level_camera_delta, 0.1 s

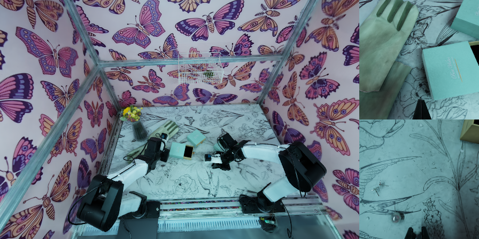R 178 834 355, -49 87 -4, -5 2 100, 12. L -107 790 441, 25 72 65, 93 1 -37, 0. Camera 872, -2 76 65, 100 2 0

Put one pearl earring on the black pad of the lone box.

R475486518498511498495 L500500500500500500500
